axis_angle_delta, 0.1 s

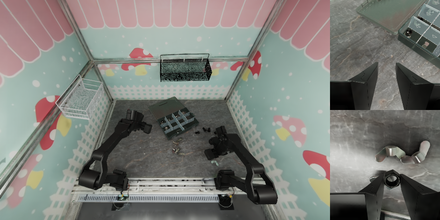R 160 -304 63, 0 0 -100, 29 -96 0, 18. L 355 195 156, 61 -29 -74, -42 -91 1, 23. Camera -128 38 895, 64 0 -77, -1 -100 0

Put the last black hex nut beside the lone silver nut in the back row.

right position: 1.3 0.6 0.3; rotation: 0.07 -0.74 0.67 1.0; gripper: 0.0
left position: 0.0 0.0 0.0; rotation: -0.47 -0.88 0.02 0.1; gripper: 2.4
